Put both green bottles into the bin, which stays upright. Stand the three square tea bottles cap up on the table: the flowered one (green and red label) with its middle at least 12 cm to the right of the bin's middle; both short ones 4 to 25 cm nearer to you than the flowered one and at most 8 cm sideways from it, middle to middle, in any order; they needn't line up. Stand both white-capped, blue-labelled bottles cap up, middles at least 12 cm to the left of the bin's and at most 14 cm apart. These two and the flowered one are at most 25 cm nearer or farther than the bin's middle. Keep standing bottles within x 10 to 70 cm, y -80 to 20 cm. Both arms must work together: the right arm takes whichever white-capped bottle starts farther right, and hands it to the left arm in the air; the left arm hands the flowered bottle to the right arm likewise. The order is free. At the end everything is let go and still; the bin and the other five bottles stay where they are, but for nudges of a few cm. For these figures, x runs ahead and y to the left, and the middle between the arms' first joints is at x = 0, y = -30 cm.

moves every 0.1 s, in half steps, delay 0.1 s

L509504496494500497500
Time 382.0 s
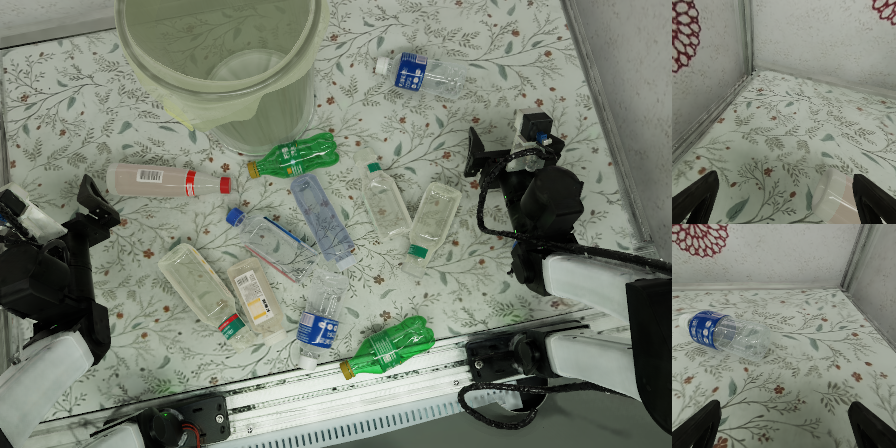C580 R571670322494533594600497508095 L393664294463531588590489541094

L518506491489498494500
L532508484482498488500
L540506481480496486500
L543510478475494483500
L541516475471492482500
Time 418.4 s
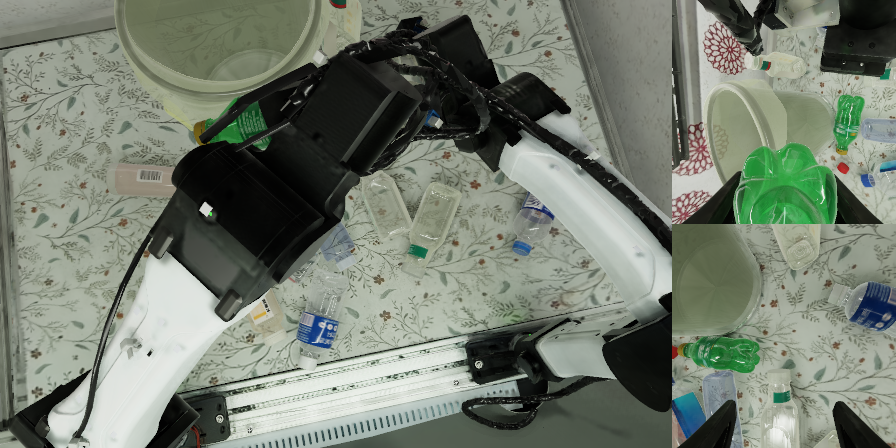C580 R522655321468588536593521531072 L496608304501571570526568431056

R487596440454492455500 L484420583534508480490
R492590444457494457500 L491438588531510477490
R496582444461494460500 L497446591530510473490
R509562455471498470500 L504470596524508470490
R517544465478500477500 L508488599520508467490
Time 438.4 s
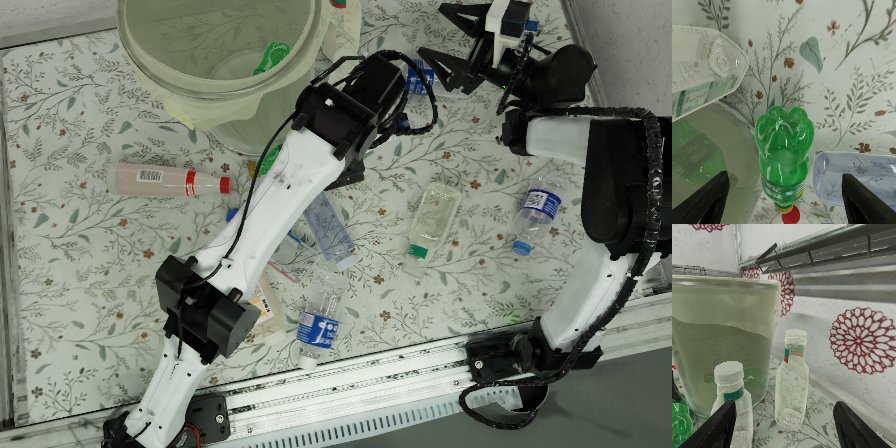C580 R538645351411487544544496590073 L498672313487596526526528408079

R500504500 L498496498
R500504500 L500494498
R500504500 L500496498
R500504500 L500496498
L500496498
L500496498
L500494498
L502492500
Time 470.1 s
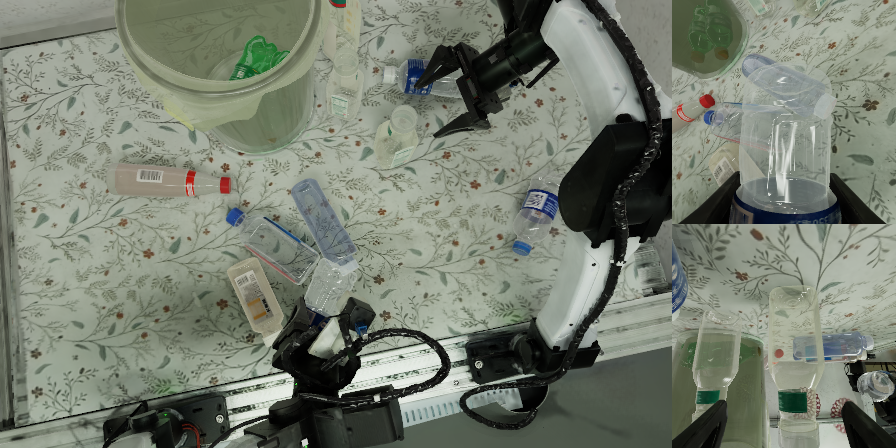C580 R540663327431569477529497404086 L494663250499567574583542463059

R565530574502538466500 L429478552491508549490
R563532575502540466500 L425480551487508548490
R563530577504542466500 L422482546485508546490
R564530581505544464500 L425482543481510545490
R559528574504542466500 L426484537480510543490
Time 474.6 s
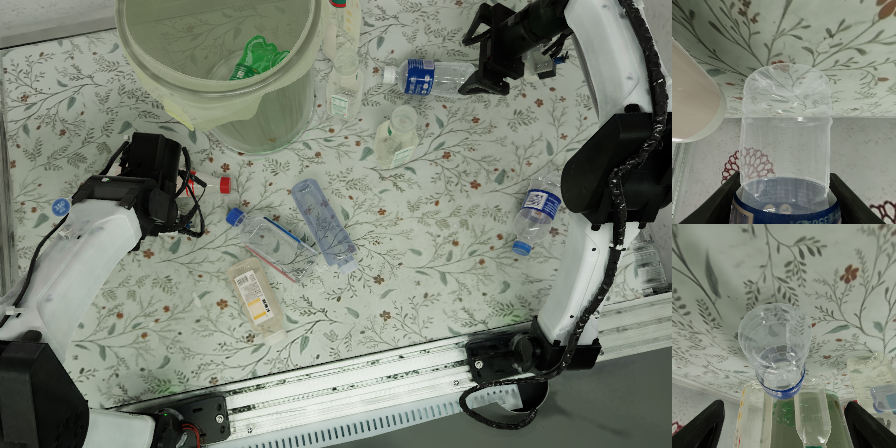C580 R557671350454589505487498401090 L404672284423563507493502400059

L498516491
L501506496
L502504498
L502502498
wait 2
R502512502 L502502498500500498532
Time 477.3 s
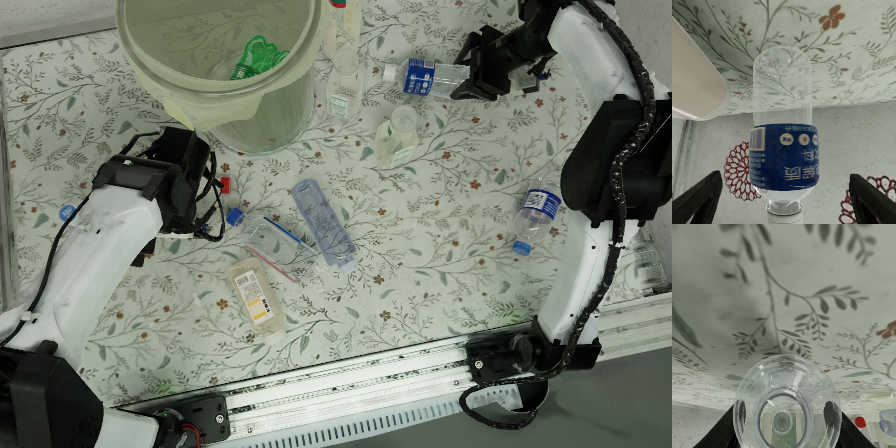C580 R557685351452587506488500401059 L413664282423564502494496400089

R512452500500498480492 L504484503
R514444501501498476490 L502492500
R515434499503498476490
R507434495504496478490
R503438493504496480490
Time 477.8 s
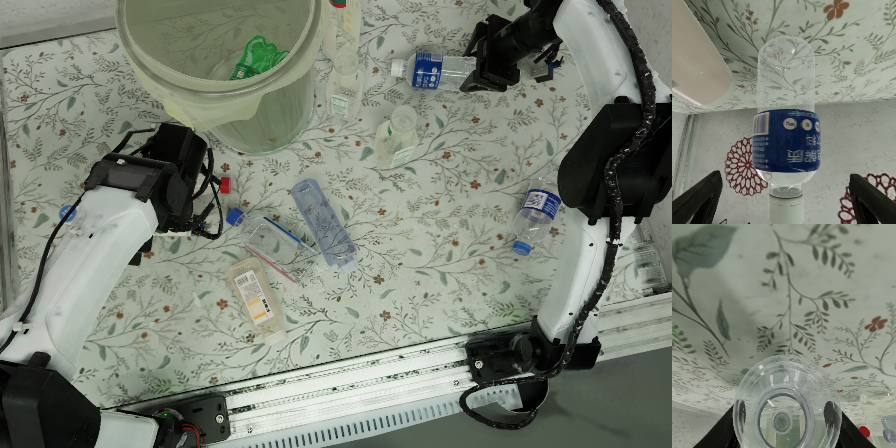C580 R561680352461592506488501401059 L413662282424564504494498400089

R501444492503496482490
R503446493505498487490
R503448496504498489490
R501450496506498489490
R498448500508496489490
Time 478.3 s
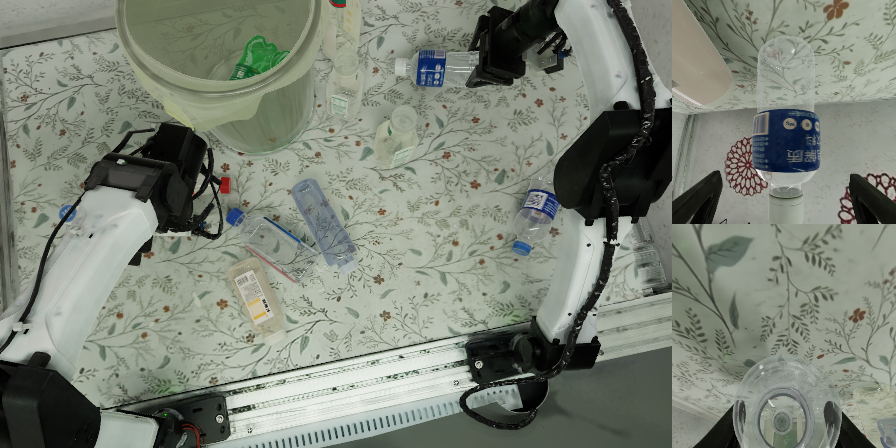C580 R562675352469595505490502401059 L413662282424564504494498400089

R497452495506496489490
R496452497506496491490
R496456499507498495490
R496466497505498497490
R497472495
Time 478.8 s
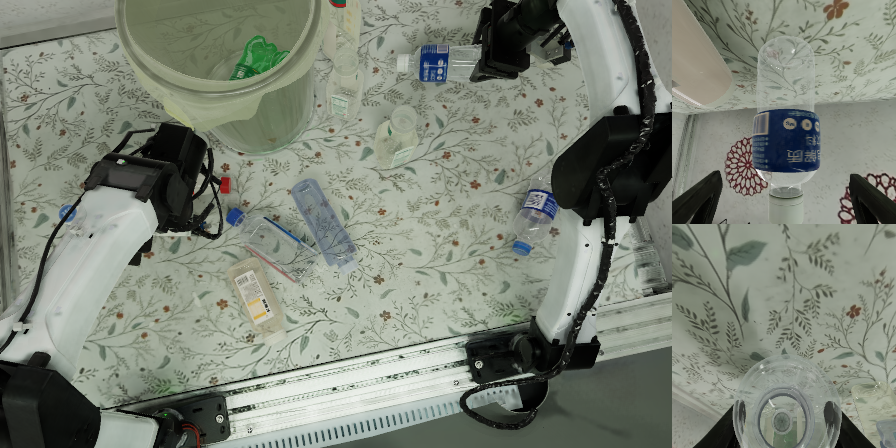C580 R562672352473596506491504400059 L413662282424564504494498400089

R496472497
R496472499
R494474501
R494480499
R496482499
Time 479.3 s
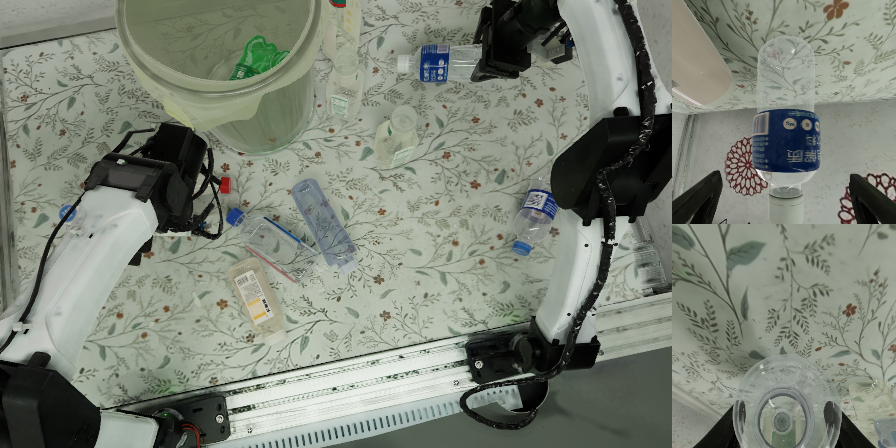C580 R562671352474596506492504400059 L413662282424564504494498400089

R500482502
R502482502
R502482502
R502486502
R502486502
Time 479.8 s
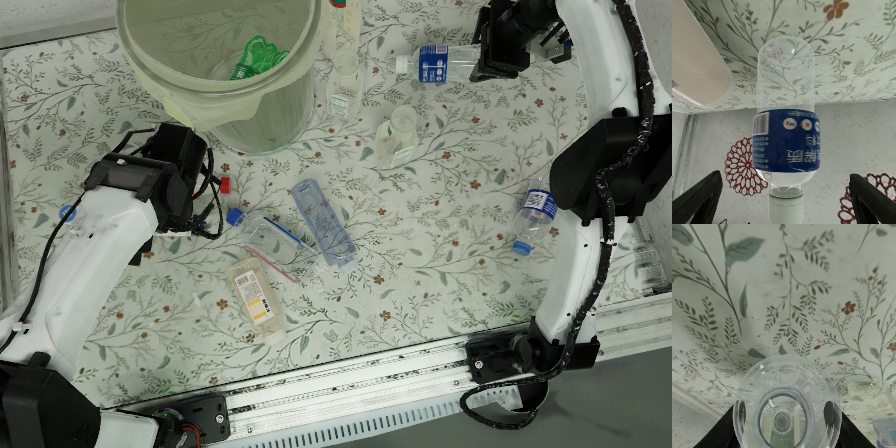C580 R561670351474596506492504400059 L413662282424564504494498400089

R502488502
R502494502
hold
hold
hold
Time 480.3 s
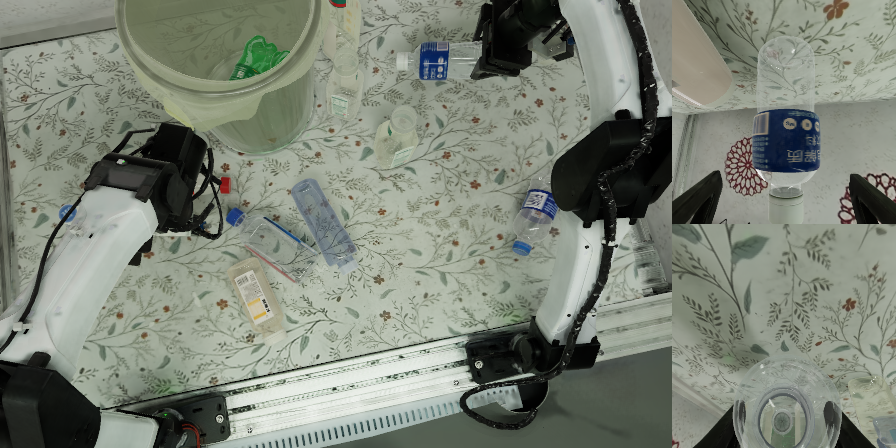C580 R561668352474596507492506400059 L413662282424564504494498400089

R491476502509504498490
R481452503517508497490
R473428503527512495490
R462418505532514494490
R466430510531514496490
R470438510531514496490
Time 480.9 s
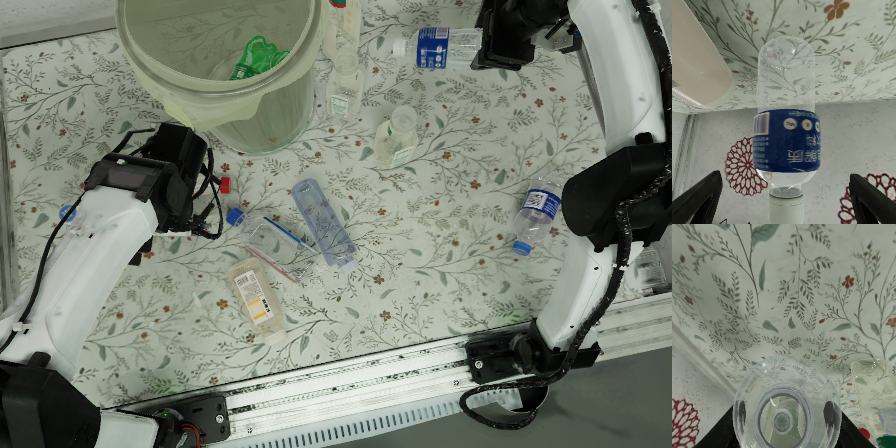C580 R557655350477595521489519402059 L413662282424564504494498400089

R474446507529514495490
R476448508529514495490
R471440503534508494490
R472436499534506494490
R472438488534498494490
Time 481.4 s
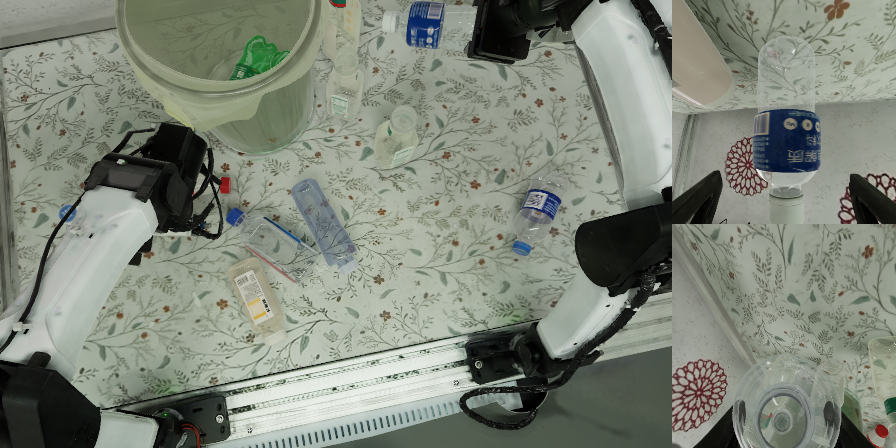C580 R551639347481589541487539409059 L413662282424564504494499400089

R469440482534494494490
R468458467530484491490
R465468461528476491490
R462484454524468490490 L514496492505502493500
R460494454522464490490 L527492485509504483500
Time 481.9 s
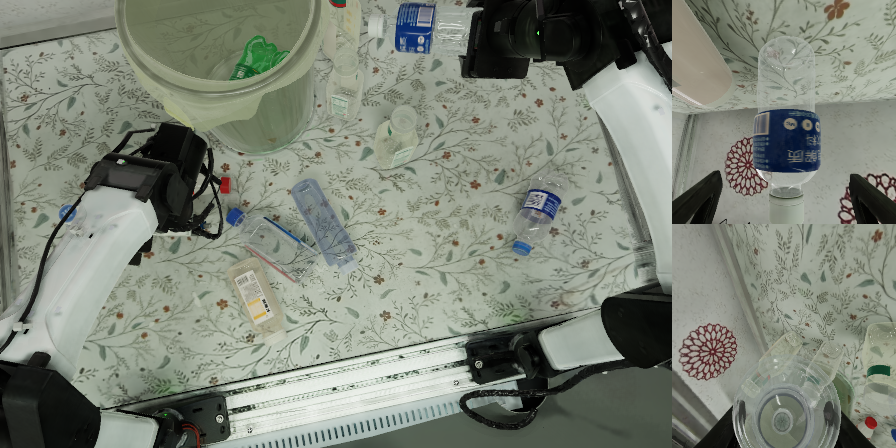C580 R545629337479582553496553415059 L413662282424564504494499400089

R456504451520462494490 L546484480516506470500
R451510450517460495490 L559472479524506460500
R442514450516462501490 L568468484525506452500
R434514453517464507490 L572472485524506450500
R427514456518468512490 L577480490520504447500
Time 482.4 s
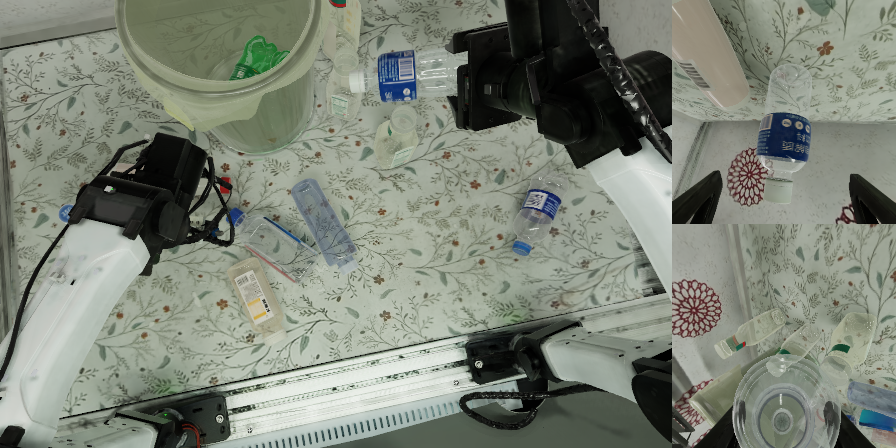C580 R538629322470579554516560421059 L422658279437577514491511401089

R422514461519470516490 L579482491520504447500
R419510466523474521490 L581480493521504445500
R417510468522478525490 L582476495521504443500
R416512470523482527490 L584472500521504443505
R414510471525486529490 L585472502519504441505
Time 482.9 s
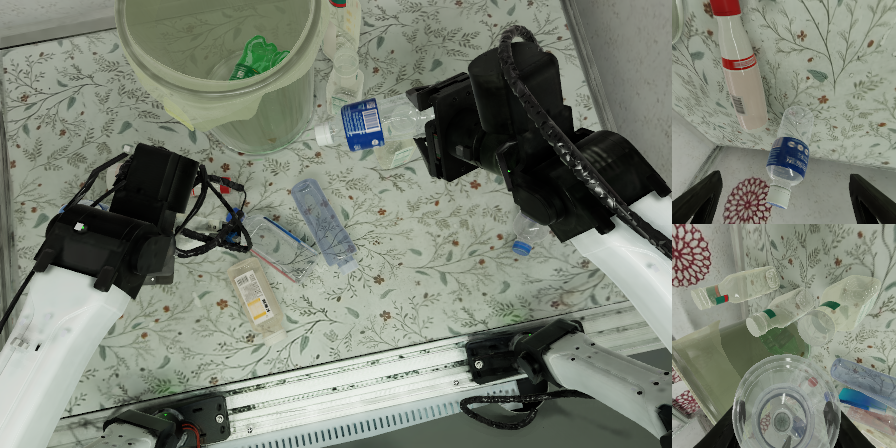C580 R527633310456572554525567430059 L435653278464590525493525403090

R416512472525488531490 L589470505519504441500
R417512474526490533490 L591466505520504439500
R423512477526494533490 L592460507522504439500
R427510476528496536490 L592458507522504439500
R432506475528496536490 L594456508520504439500
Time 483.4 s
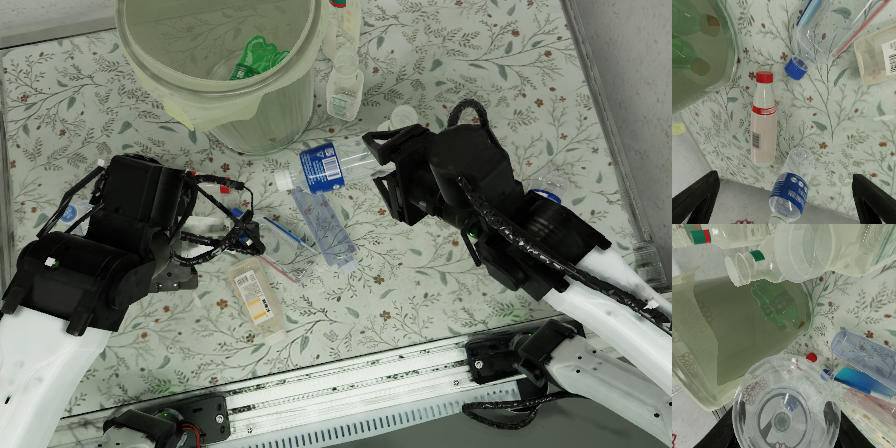C580 R513641298441560554523577440059 L449648277494594535501535406093

R435504475528496536490 L594456508520504437500
R445496481526498535490 L594452510520506437500
R452490487524498533490 L592450509520506439500
R466482498519502526490 L573454512518506450500
R477480506514502521490 L565456512517506454500
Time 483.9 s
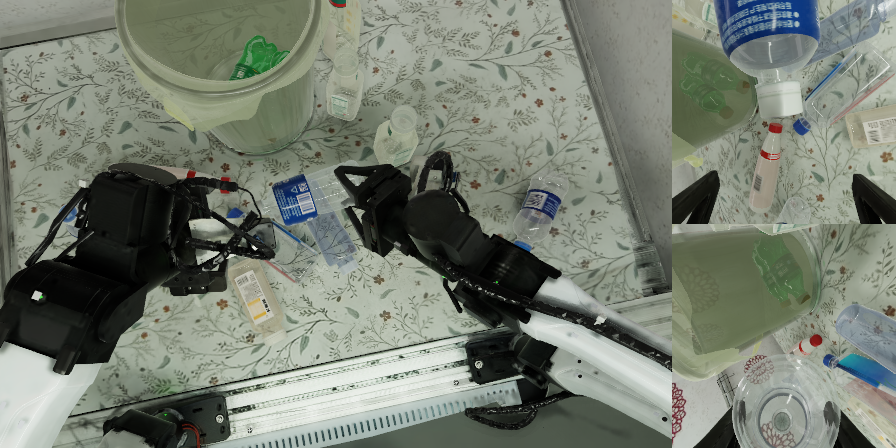C580 R504647290431546556515585450059 L463643278524588542512540409093

R486482512511504516490 L559458511514504458500
R490494510506502511490 L555456509516504460500
R493502507505502507490 L551456508515504464500
R493504505503502505490 L539460507513504472500
R493506505 L535462507513504476500
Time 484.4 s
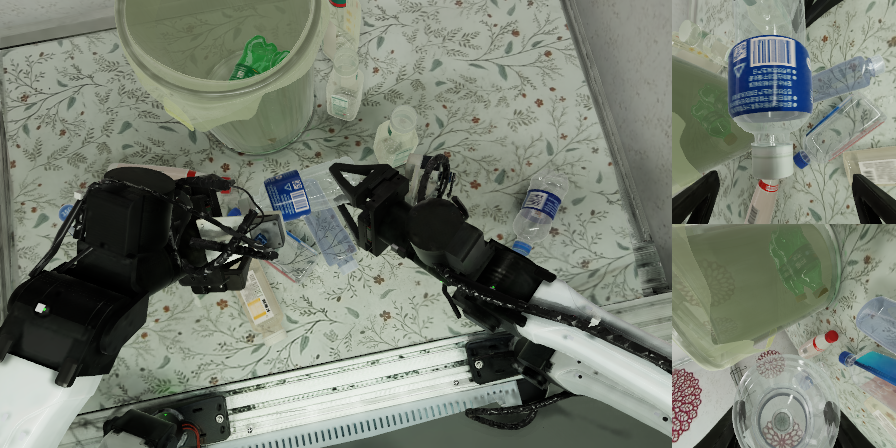C580 R502644291429538559509588454059 L471640278541580545519541411093

R493504503 L533466506512504478500
R496502501 L533466506513506476500
L532464504513506476500
L531462506513506476500
L528462505512504478500
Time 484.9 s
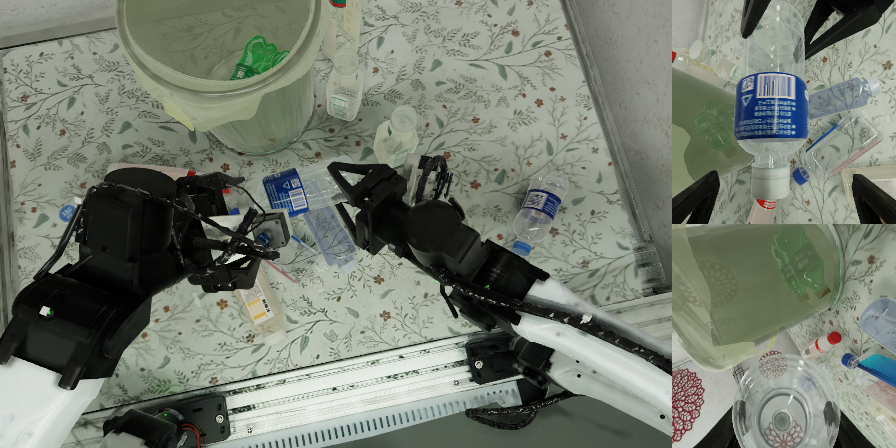C580 R501644291428536559508589455059 L474639279546576545522540411093

L524466504512504482500
L518470503511504486500
L516472503510504488500
L514474503510504490500
L514474503510504490500
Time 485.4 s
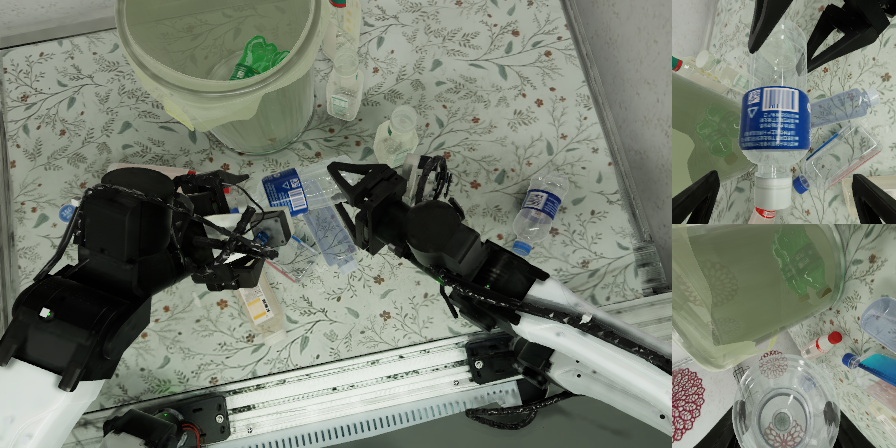C580 R501644291428536559508589455059 L476637279550573546523540411093

L512478502510502492500
L508484501507502495500
L504494501
hold
hold
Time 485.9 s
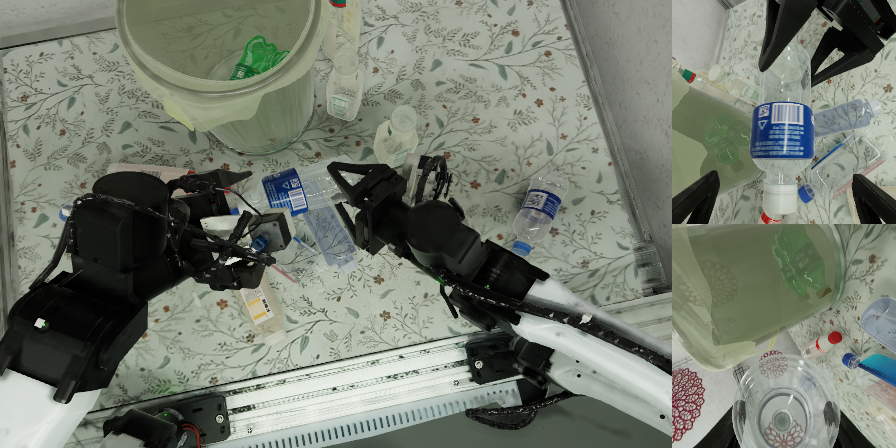C580 R501644291428536559508589455059 L478634279554569549524543413093

hold
hold
L506512509
L515522517
L521534526
L523542531
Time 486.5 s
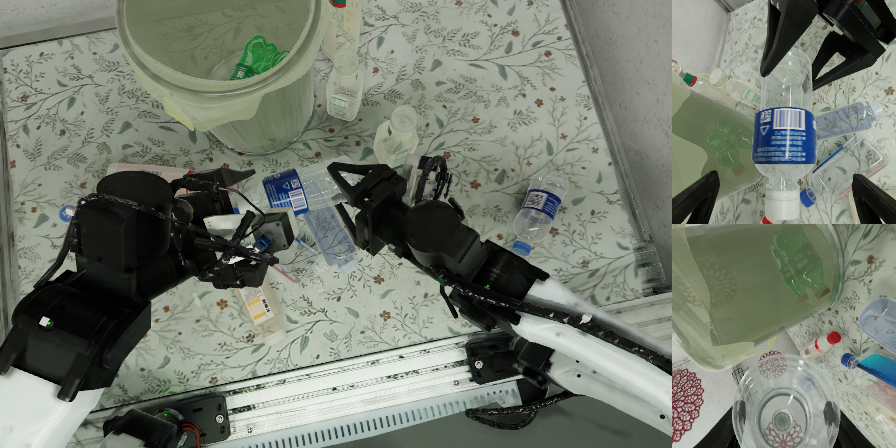C580 R501644291428537559508589455059 L479635280555568549523544413093

L518538532
L513526527
L510520524
L506520522
L506522522
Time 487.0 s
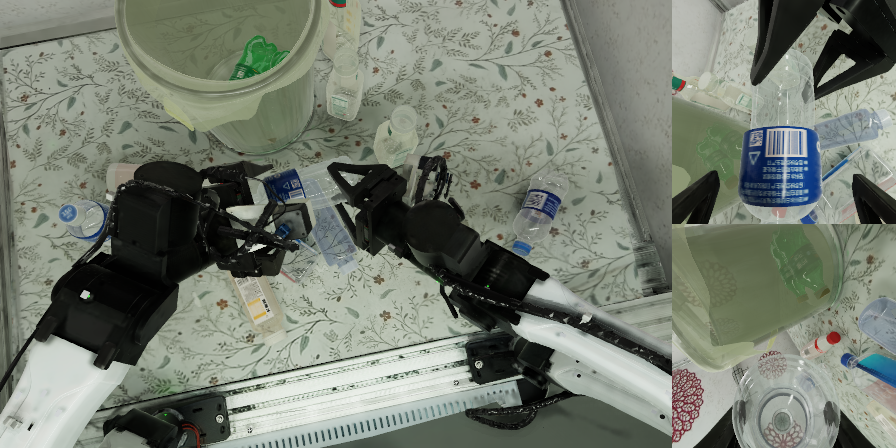C580 R501644291428537559508589454059 L483640283555568548522543412093

L504524521
L503520517
L503522517
L503522517
L501522515499496504492
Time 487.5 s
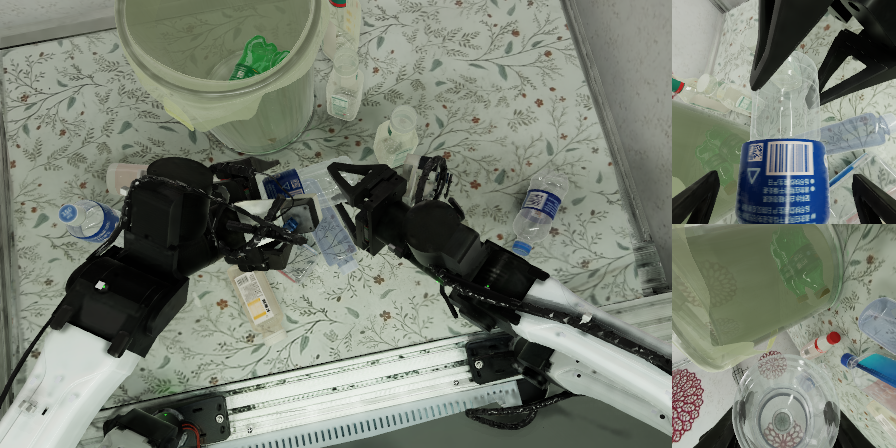C580 R501644291428537559508589454059 L485641285556568548523543413093

L498518512499496504492
L496514509499496504484
L496512509499496504484
L496512509499496504484
L495514507499496504484
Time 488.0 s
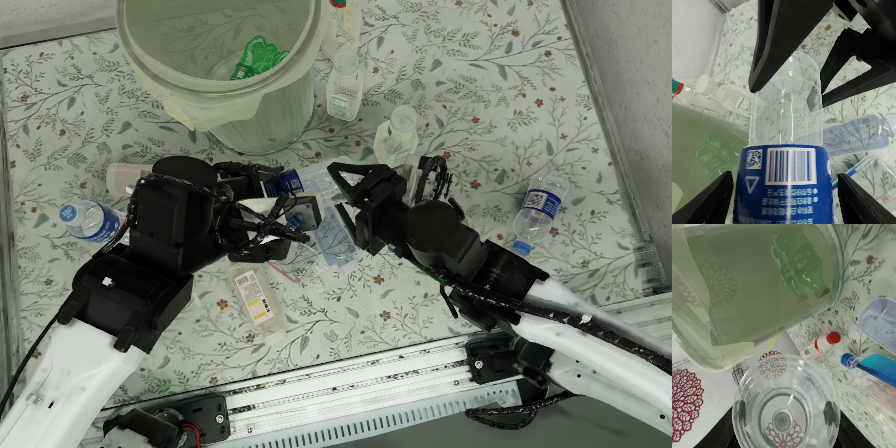C580 R501644291428537559508589454059 L485642286556568548523544413071

L495512507499496504484
L497508504499498504484
L497508504499498504484
L497506504500498502484
L498506502500500502492
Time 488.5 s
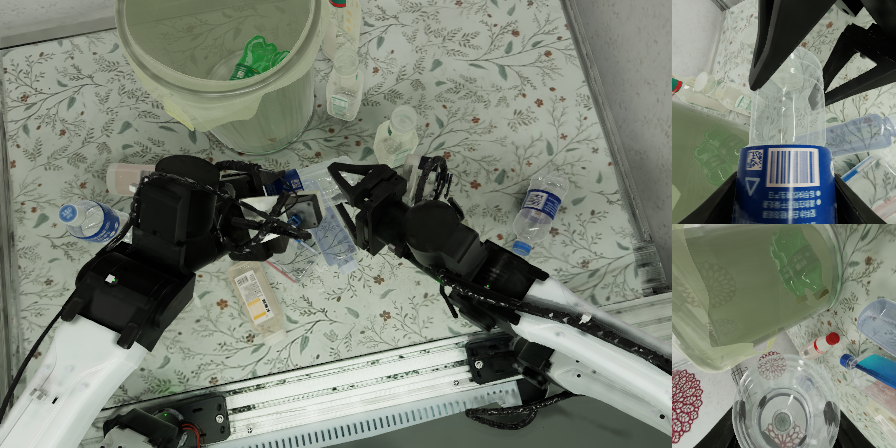C580 R501645291429537559508589454059 L485643287555568549523543413059

L498504502500500502492
R498496500 L498504502500500502492
R498496500 L498504502
R498496500 L496502499
R498496500 L496502499
R498494500
R498494500
R498496500
R498494500
R498496500
R498496500
R498496500
R498496500
R498496500
R498496500502500502530
R500496500502500502530
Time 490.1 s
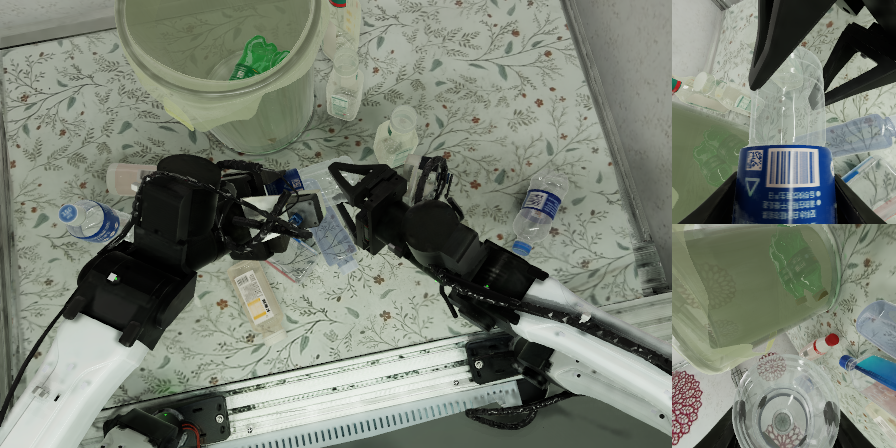C580 R501644291429537560508589454068 L485644287554569549523544413059

R500498502500500502520
R506506503 L509494498
R506510501 L510490500499502494490
R506510501 L510490500499502494490
R511506496 L494492499501502504490
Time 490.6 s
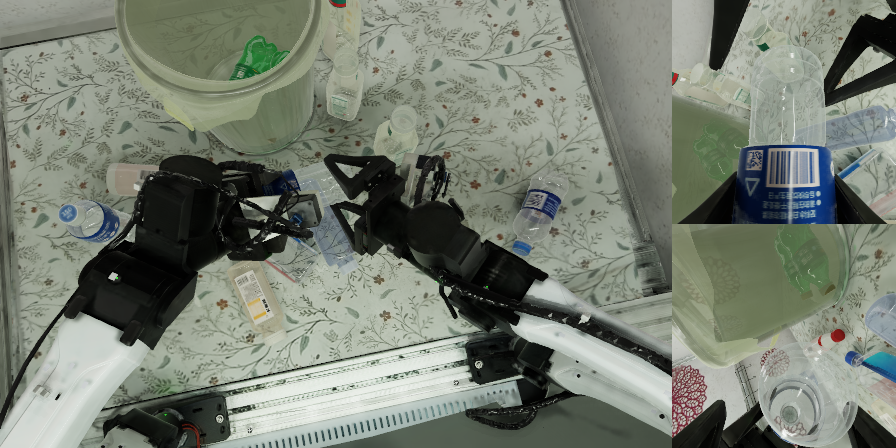C580 R500643291427535559507589456087 L484645287551570549523544413059

R518504491 L480494500501502515490
R530496479 L459494500503502529490
R542486469 L440494503504500542490
R552482461 L424496504504498552490
R557486458 L414500504504498556490
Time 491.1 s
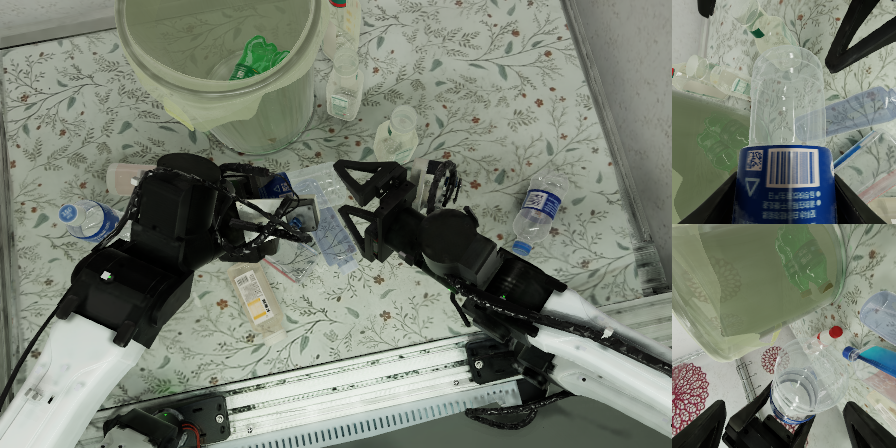C580 R504640288427534559506590456087 L480645286544576548516546413059

R555500459495502493500 L412500504501500559490
R548508462494502491500 L410500503501500559490
R533520476492502488500 L410498501499500561490
R520528490492504488500 L409498499497500560490
R511530498494504489500 L411496499495502560490
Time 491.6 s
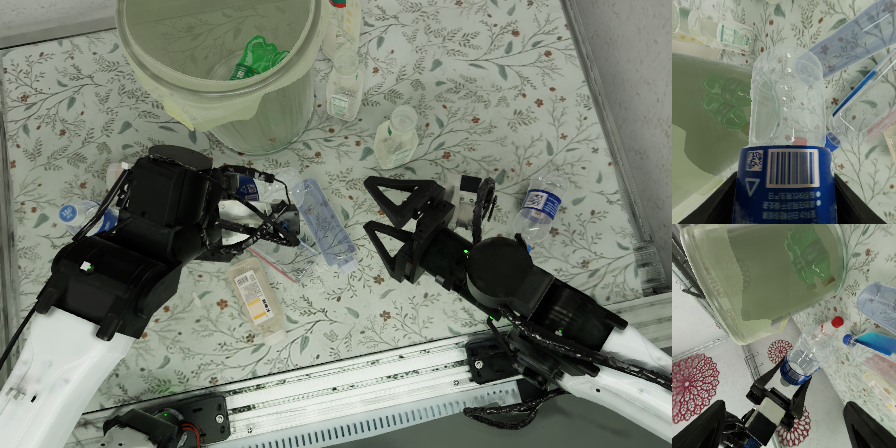C580 R512634281426532559505590457087 L466646287517586548498549413059

R508524500495504493500 L411496499495502560490
R506520501495504493500 L411496499493502560490
R506520501495504495500 L413496500491502559490
R504514501 L417496498489502559490
R504510501 L419498497487502559490
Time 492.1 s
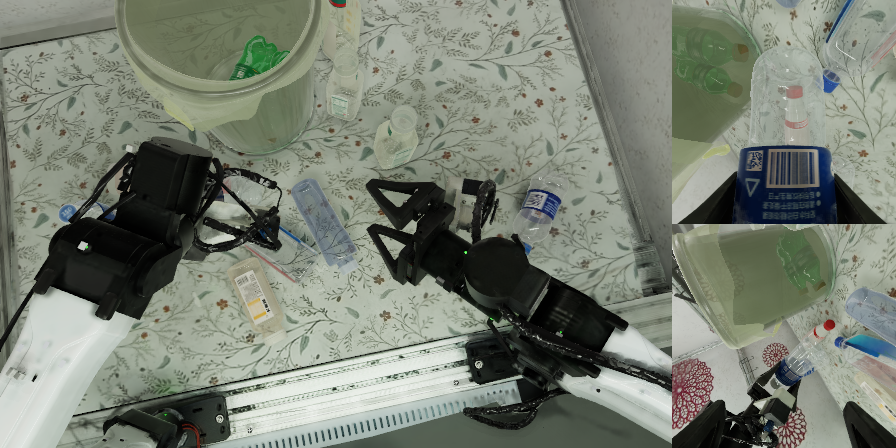C580 R513637281427535559507589455087 L452648287489589543480541411059

R502508500 L422504493483504558490
L424510494481504557490
L424520492479502557490
L426526492479502557490
L423536489477500557490
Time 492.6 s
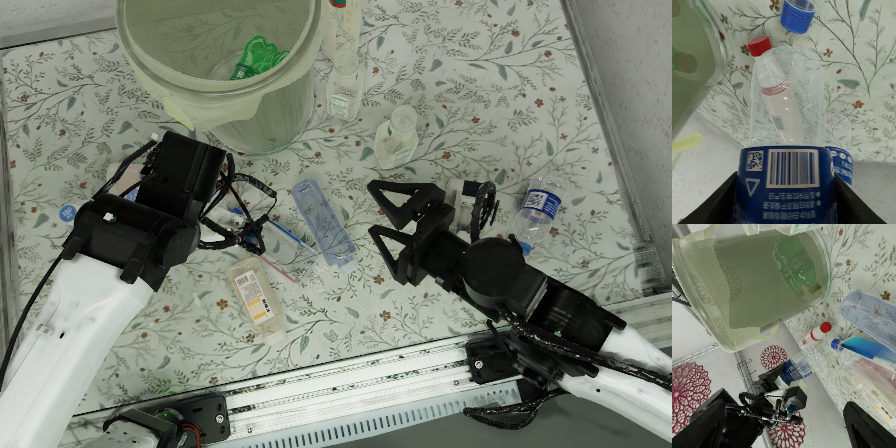C580 R514638281428537559507589454087 L441653286462586534467522408059

L421542485475498554490
L434530485482498543490
L449526490488498532490
L460520494493498525490
L466524498494498521490
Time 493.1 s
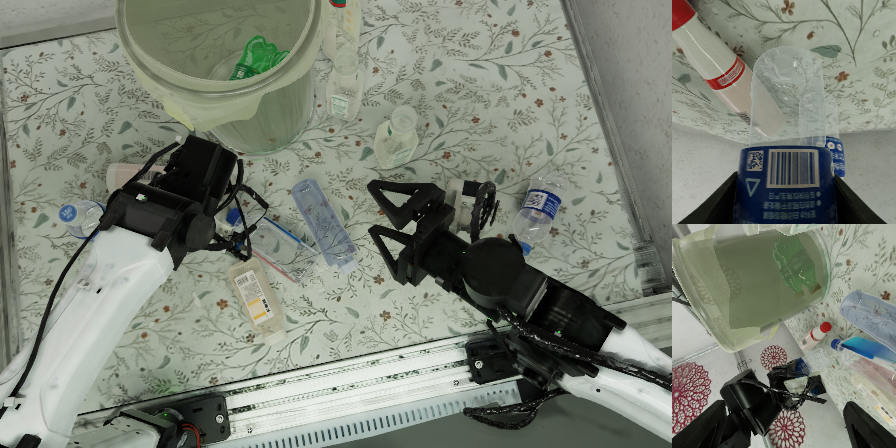C580 R514638281428537559507588454087 L432661285443579525464503407059

L470522496495498517490
L476518497497500514490
L480514498498500512490
L484514497498500510490
L484514497498498510490
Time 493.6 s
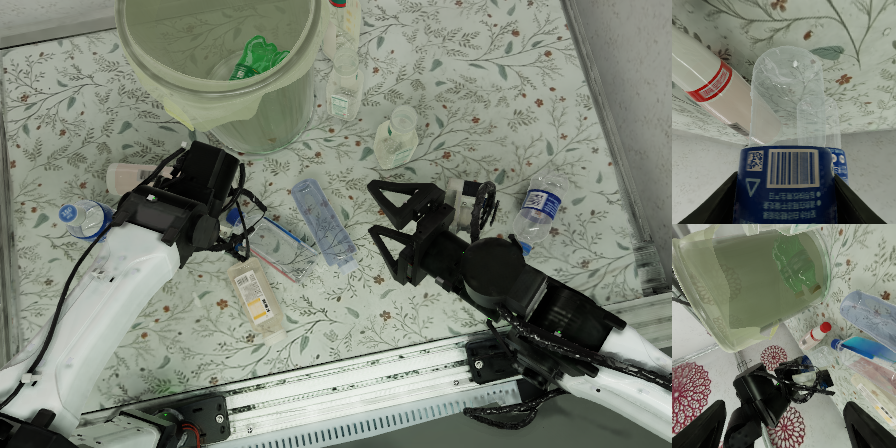C580 R514638281428537559507588454087 L430666285440576524463501407059

L485512495498498510490
L485512495498498510490
L485512495498498510490
L485508493496498509490
L485504493496498509490
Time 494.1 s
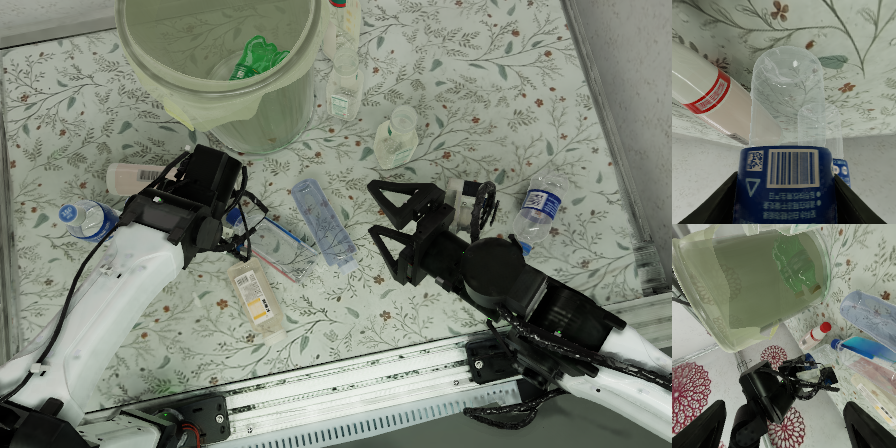C580 R514638281428537559507588454087 L430669285440576525463501407059

L485500493497498507490
L485500493497498507490
L485500491496498509490
L485500491496498509490
L485500491497498507490
L489500494497498506490
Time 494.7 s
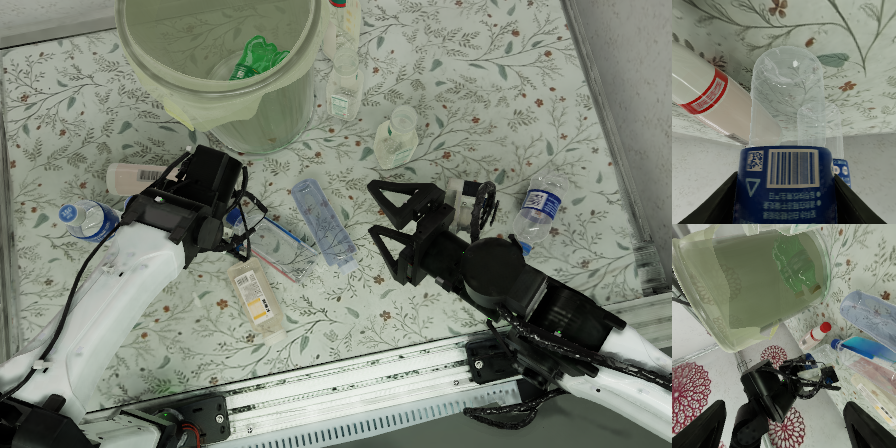C580 R514638281428537559507588454087 L429669285439575525464501407059

L493500495
L497500495
L499500496
hold
hold
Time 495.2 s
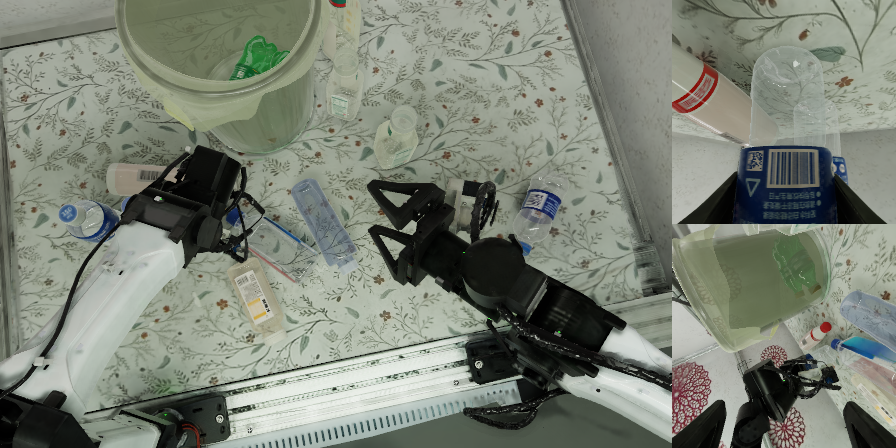C580 R514638281428537559507589454087 L428669285437574523464499407059

hold
hold
hold
hold
L502500500500500498532
L502500500500500498532
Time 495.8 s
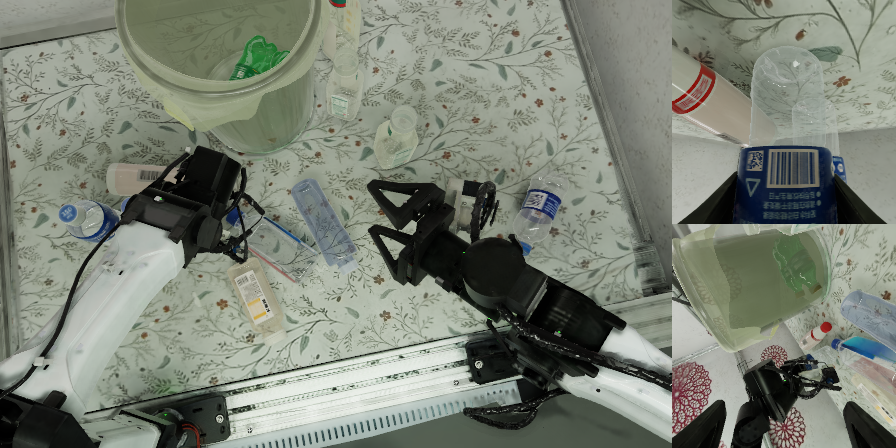C580 R514638281428537559507589454087 L428669285437574523464498407064

L502500500500500500521
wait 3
L506494501
L508488500
L517472497
L525456497
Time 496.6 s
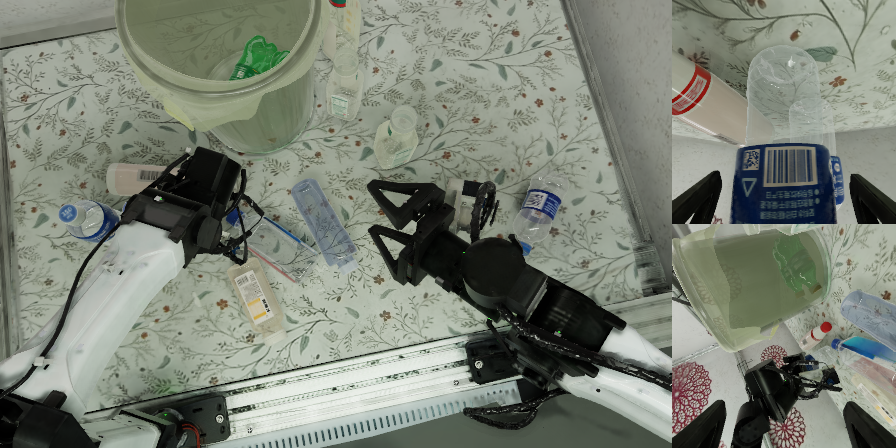C580 R514638281428537559507589454087 L428669283436574521465496406090

L536440495
L539432487505502497500
L538430481505504497500
L537426478505504497500
L521444486505500497500
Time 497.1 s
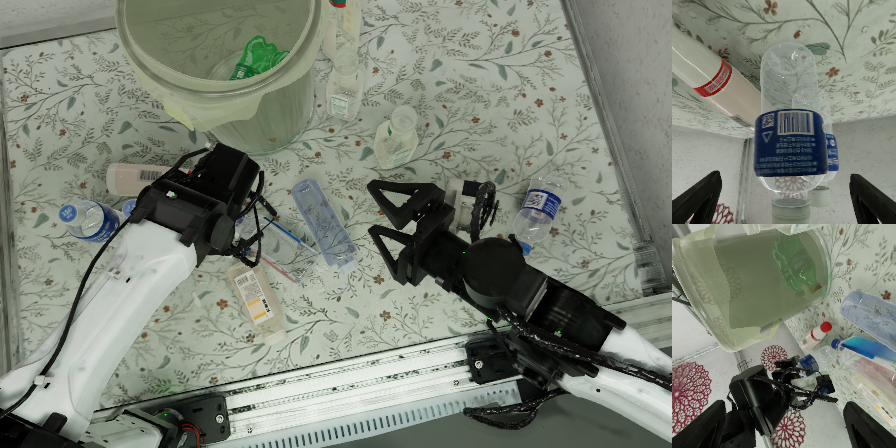C580 R514638281428537559507589454087 L434661283436574523463497407090

L505464495502496498500
L497480495500494498500
L498484498
L502488500
L502490502
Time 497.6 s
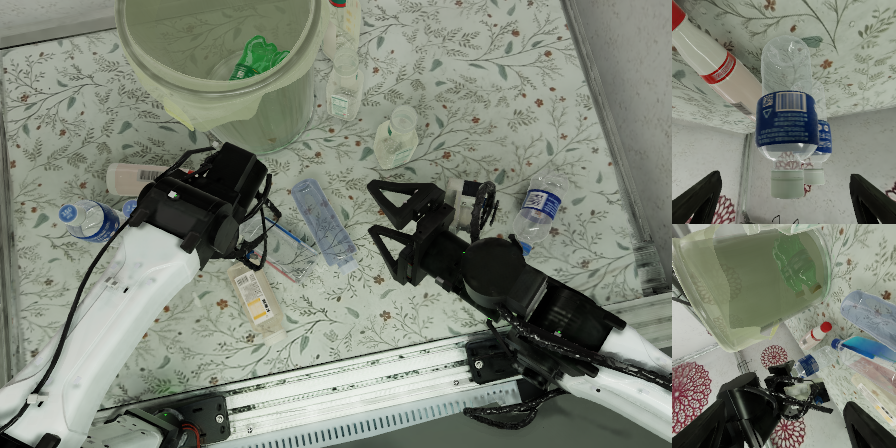C580 R514638281428537559507589454087 L436656281436573523464497407090

L504492503
L503492505
L503492505
L502496502
hold
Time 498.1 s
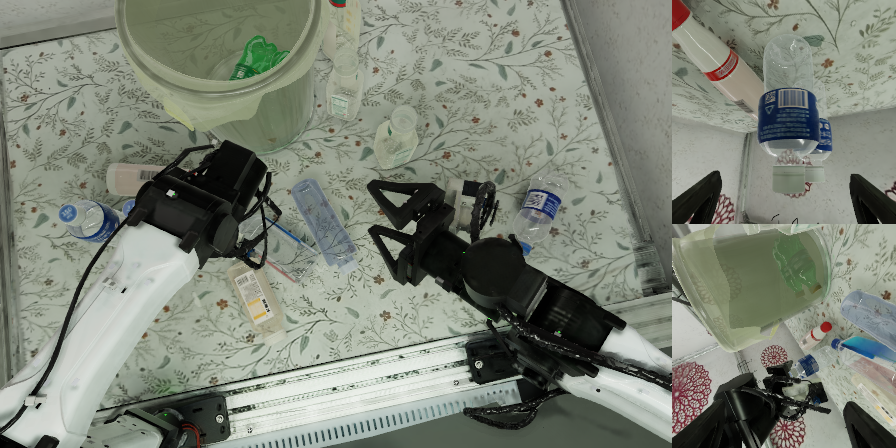C580 R514638281428537559507589454087 L436655282436574523464498407090

hold
hold
hold
hold
hold
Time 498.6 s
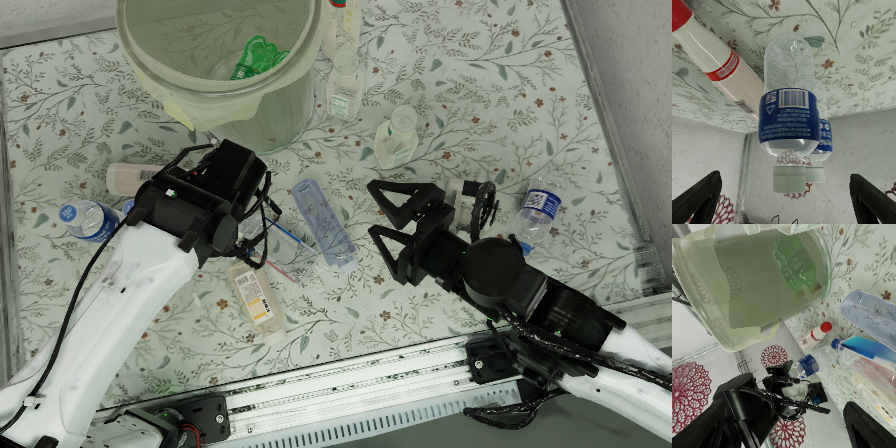C580 R514638281428537559507589454087 L436655282437574523464498407090

hold
hold
hold
hold
hold
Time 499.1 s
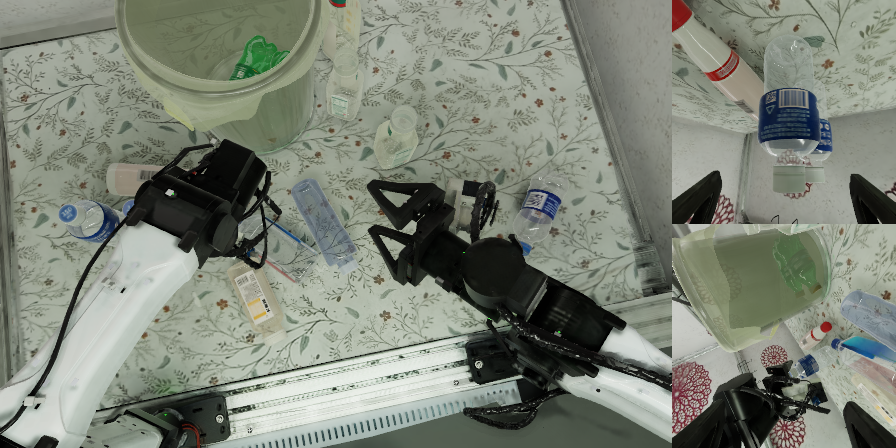C580 R514638281428537559507589454087 L436655282437574523464498407090

hold
hold
hold
hold
hold
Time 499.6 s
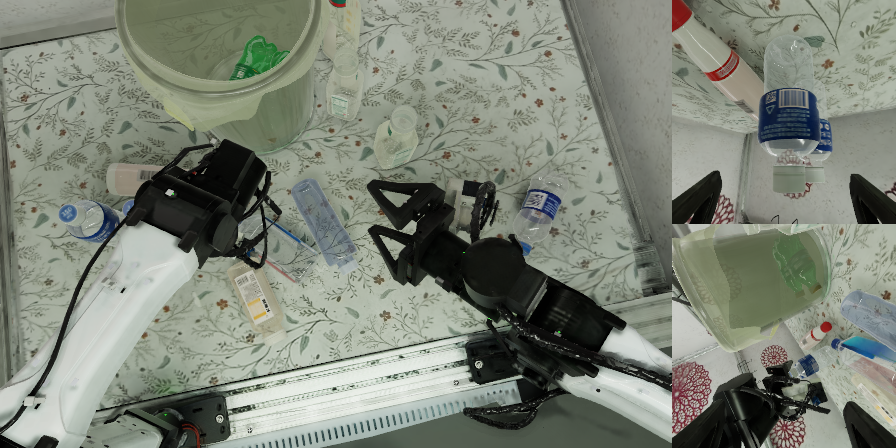C580 R514638281428537559507589454087 L436655282437574523464498407090

done
